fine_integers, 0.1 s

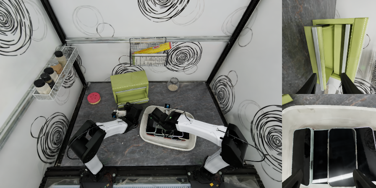R 269 -91 121, 51 -9 -85, -19 -98 -1, 88. L 395 143 130, 89 21 -41, 41 7 91, 40. Camera -126 64 887, 64 -1 -77, -2 -100 0
26910,-9054,12085,29683,-2958,8361,8835,39525,14254,12998,13841,17095,11260,3963

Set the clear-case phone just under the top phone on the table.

26188,-10622,11155,29678,-2720,7708,9378,39410,14133,13687,13823,17167,11329,3996
